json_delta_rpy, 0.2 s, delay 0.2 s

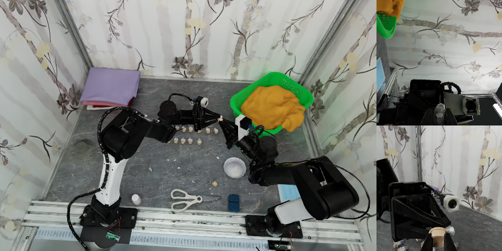R 321 -102 207, 70 71 12, 71 -70 2, 13. L 343 -79 205, -5 -99 14, 13 13 98, 9. Camera -155 18 877, 56 1 -83, 5 -100 2

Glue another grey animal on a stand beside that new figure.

{"right": {"position": {"x": 0.8, "y": -0.5, "z": -0.1}, "rotation": {"roll": 0.1, "pitch": -0.2, "yaw": 0.0}, "grip": 0.08}, "left": {"position": {"x": -1.5, "y": -0.9, "z": -3.8}, "rotation": {"roll": 0.7, "pitch": -0.2, "yaw": -0.2}, "grip": 0.03}}
